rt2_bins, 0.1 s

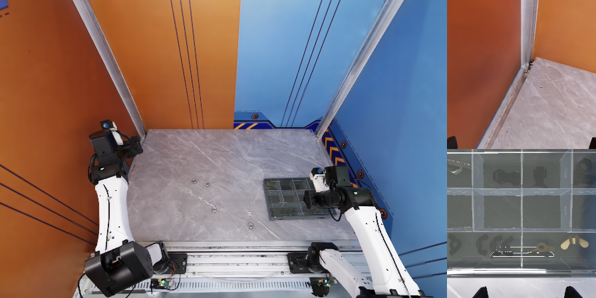R 200 -305 172, 41 1 -91, 3 -100 0, 59. L 359 455 338, 84 34 -43, 38 -93 -1, 95. Camera -123 56 875, 65 0 -76, 0 -100 0

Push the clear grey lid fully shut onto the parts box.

0 128 128 128 128 128 128 96 128 128 128 128 128 128 2
